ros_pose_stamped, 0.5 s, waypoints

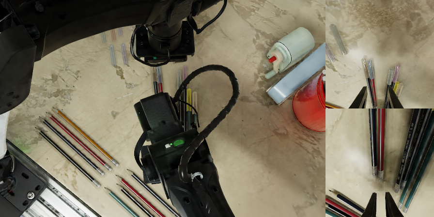R 210 40 28, 3 5 -100, 69 -72 -1, 15. L 365 169 66, -3 -6 -100, 64 -76 2, 29. Camera 150 14 756, 19 14 -97, 61 -79 0
right_pose: {position: {x: 0.2097, y: 0.0397, z: 0.0278}, orientation: {x: -0.927, y: -0.373, z: -0.024, w: 0.017}}
right_gripper: {position: 0.0148}
left_pose: {position: {x: 0.3654, y: 0.1691, z: 0.0660}, orientation: {x: 0.939, y: 0.343, z: -0.026, w: 0.020}}
left_gripper: {position: 0.0294}

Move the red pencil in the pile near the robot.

right_pose: {position: {x: 0.2143, y: 0.0448, z: 0.0260}, orientation: {x: -0.933, y: -0.357, z: -0.036, w: 0.028}}
right_gripper: {position: 0.0145}
left_pose: {position: {x: 0.3608, y: 0.1664, z: 0.0409}, orientation: {x: 0.936, y: 0.350, z: -0.045, w: 0.010}}
left_gripper: {position: 0.0299}
